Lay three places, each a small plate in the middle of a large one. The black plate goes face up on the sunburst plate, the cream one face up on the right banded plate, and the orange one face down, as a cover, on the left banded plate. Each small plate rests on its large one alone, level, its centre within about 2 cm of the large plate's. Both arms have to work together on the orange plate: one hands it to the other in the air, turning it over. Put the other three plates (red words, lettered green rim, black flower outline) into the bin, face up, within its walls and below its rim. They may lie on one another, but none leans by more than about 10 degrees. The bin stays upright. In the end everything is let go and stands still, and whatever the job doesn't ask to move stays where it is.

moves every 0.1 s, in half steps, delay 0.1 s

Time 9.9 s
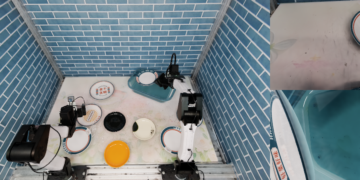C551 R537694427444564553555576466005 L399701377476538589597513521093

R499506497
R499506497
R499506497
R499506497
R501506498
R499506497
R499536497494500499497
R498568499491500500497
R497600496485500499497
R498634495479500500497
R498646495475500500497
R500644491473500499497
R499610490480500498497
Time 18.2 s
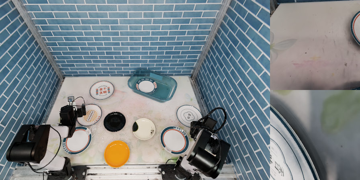C551 R597721352509578562491562422023 L399701377476538589597513521093

R484516496495496504500
R484512496495496504500
R484512496495496504500
R484514496495496504500
R485514494495496504500
R487512495495498504500
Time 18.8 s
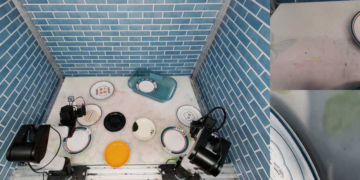C551 R597722353508579561492561422023 L399701377476538589597513521093

R491508495
R491508495
R495508493
R495506493
R497506494
R497504494
R496504495
R496504495
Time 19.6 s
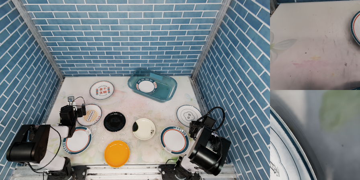C551 R596723352507580560492561421023 L399701377476538589597513521093

R497504496
R497502496
R497502496
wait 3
R498502499500500500485
R498502499500500500485
R493476496505500503492
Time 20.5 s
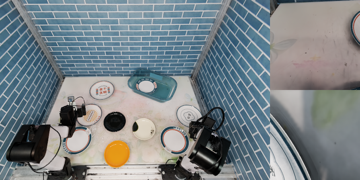C551 R595723352506579561492561421010 L399701377476538589597513521093

R485458485506498506500
R483414493511496506491
R480388498511492506493
R479368522504486505500
R482344554509480500500
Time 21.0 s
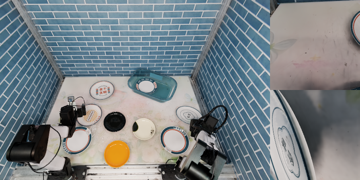C551 R592709351503576565492565424005 L399701377476538589597513521093

R473340599517468493500
R456352626521458491496
R436400643520450493496
R429428650520448493496
R420448650520446493496
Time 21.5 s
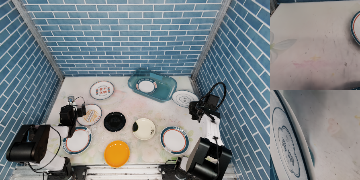C551 R583689373487573567511568427005 L399701377476538589597513521093

R418446654524444493496
R411444654529444493496
R406444651531444494496
R395452646531444494496
R389456640530442496496
